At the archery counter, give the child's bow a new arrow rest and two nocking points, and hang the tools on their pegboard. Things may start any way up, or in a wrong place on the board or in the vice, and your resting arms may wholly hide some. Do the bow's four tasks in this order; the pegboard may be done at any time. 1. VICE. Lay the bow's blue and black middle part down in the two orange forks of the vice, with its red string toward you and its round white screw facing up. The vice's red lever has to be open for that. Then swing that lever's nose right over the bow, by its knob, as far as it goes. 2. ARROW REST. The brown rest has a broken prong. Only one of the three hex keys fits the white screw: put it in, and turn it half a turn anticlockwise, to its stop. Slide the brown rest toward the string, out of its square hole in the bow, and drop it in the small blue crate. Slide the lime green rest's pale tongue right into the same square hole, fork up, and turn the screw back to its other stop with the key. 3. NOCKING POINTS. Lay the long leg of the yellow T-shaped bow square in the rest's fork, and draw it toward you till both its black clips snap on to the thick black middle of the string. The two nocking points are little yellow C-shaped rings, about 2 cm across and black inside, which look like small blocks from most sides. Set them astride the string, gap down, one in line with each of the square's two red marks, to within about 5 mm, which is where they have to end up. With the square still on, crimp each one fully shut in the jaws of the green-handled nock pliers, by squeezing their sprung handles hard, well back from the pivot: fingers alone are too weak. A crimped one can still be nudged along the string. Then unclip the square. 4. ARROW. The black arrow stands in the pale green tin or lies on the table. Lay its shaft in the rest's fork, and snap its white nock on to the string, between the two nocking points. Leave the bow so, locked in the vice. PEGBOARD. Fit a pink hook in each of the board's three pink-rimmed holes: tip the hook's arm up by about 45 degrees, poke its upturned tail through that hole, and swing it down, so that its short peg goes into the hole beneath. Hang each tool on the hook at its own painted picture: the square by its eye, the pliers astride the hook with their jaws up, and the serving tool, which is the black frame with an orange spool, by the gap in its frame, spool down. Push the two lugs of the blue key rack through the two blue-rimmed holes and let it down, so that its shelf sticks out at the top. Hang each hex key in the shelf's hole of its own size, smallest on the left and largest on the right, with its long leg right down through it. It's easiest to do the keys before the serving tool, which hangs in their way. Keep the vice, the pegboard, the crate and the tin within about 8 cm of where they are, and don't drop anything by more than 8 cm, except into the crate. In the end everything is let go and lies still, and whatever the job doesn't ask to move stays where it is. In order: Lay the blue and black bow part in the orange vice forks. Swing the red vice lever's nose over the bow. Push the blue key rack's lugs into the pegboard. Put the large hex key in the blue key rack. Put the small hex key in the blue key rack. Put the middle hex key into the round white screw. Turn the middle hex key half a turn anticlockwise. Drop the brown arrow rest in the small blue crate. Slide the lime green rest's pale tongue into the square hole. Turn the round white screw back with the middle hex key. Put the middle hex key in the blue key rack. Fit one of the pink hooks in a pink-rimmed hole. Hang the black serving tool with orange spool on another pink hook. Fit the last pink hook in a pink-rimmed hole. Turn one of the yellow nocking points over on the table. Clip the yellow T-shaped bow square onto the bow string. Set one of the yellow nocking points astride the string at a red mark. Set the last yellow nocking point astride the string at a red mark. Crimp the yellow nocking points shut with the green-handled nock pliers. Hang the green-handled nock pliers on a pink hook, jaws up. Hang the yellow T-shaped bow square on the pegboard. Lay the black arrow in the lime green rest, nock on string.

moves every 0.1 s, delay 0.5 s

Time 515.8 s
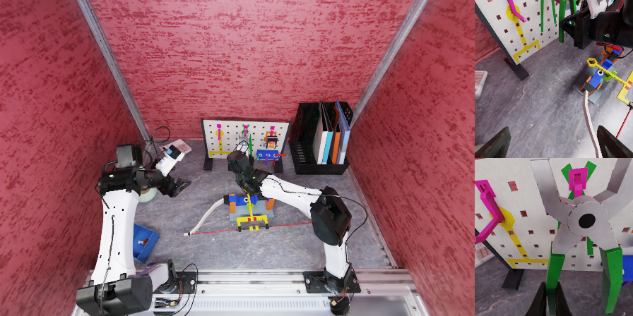C551 R505667395491534594599511505008 L455647351552565555573500431089

R504505510499503498492 L499502503
R505507508499503498492 L500502502
R507508506498503498492
R506508505498503498492
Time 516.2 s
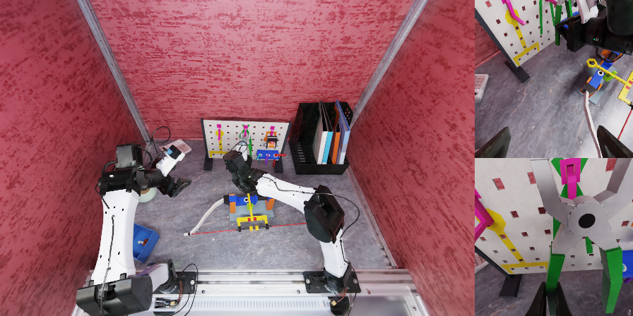C551 R504669397497534594599514499008 L455647351553564556571502430089

R506507505498502498492
R505507505499502498492
R505507504499502498492
R504506504499502498492
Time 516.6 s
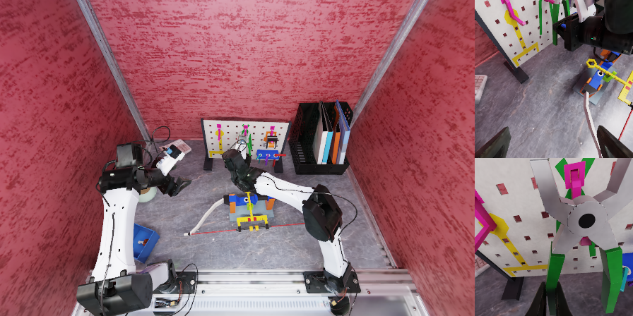C551 R503668398497533594599515498008 L455647352554564555571501430089

R503504502
R502500501
R502499500
R501498500
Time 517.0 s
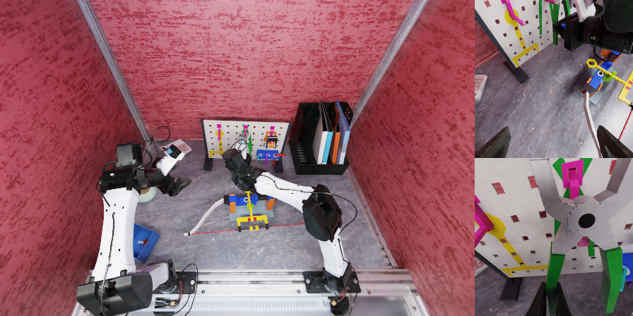C551 R504669399497534594599514498008 L455647352554564555571501430089

hold
hold
hold
R500498500502500500492
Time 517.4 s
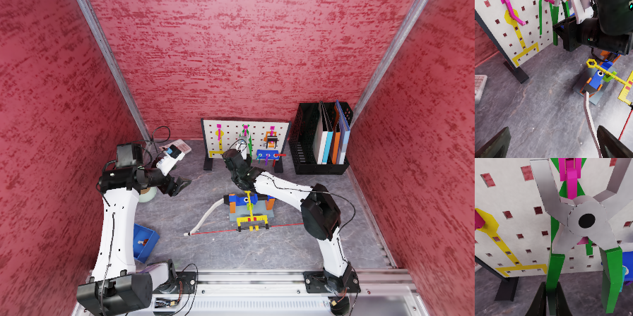C551 R505670399499535594599512496008 L455647352554564555571501430089

R500498500504500500492
R500498501506499500492
R500499500507499499492
R501501499507499498492
R500498499507499499492
R500496499508499499492
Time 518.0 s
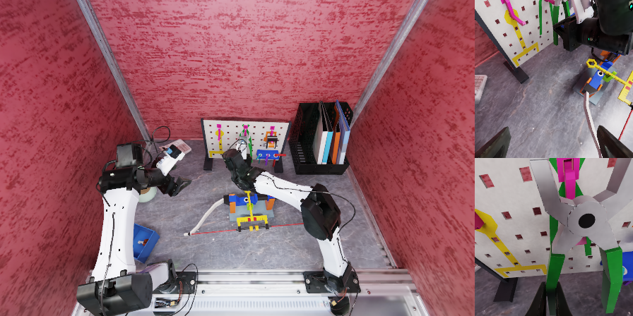C551 R505670399500534594599512496008 L455647352554564555571501430089

R499495499508499499492
R500496499508498499492
R500496499507498499492
R500498501506498499492
